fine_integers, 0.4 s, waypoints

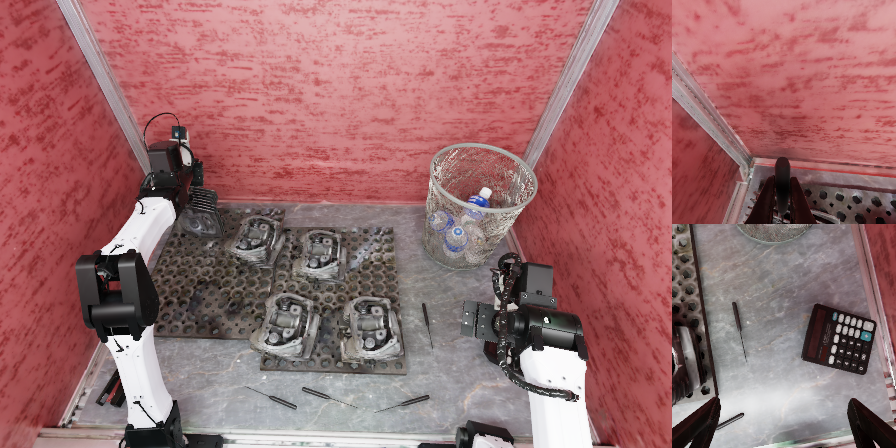R 214 -344 204, 47 -9 -88, -18 -98 1, 90. L 621 387 275, 92 22 -33, 17 -97 -19, 8. Camera -134 -41 882, 67 2 -74, 3 -100 0
21360,-34449,20414,29814,-2675,7579,8961,62089,38675,27518,-23719,-474,-16460,846

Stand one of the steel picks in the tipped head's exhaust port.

21345,-34427,20389,29818,-2667,7577,9000,61054,39786,23753,-23701,-347,-16392,0
